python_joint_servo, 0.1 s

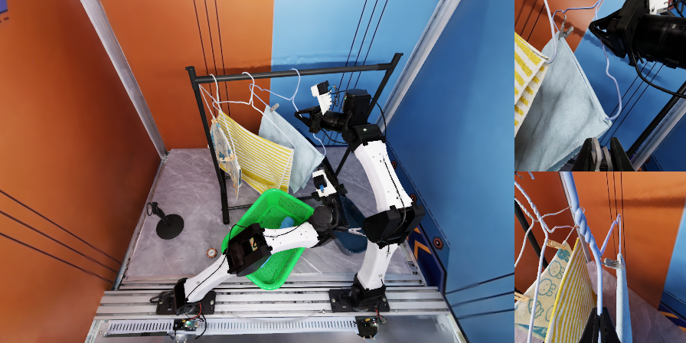R joints 10 111 127 -30 -45 1, 487 -94 445, 56 81 -17, 80 -58 -16, 3. L joints -71 139 117 69 -73 12, 329 -170 330, 97 11 22, -3 -85 53, 18. Camera -129 54 877, 64 -1 -77, -1 -100 0
right.servo_j([0.180, 1.940, 2.225, -0.527, -0.788, 0.010])
right.gripper.move(0.003)
left.servo_j([-1.234, 2.426, 2.034, 1.205, -1.280, 0.211])
left.gripper.move(0.018)

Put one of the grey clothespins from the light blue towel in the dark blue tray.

right.servo_j([0.208, 1.890, 2.151, -0.478, -0.656, 0.046])
right.gripper.move(0.000)
left.servo_j([-1.228, 2.291, 1.897, 0.956, -1.083, -0.017])
left.gripper.move(0.004)
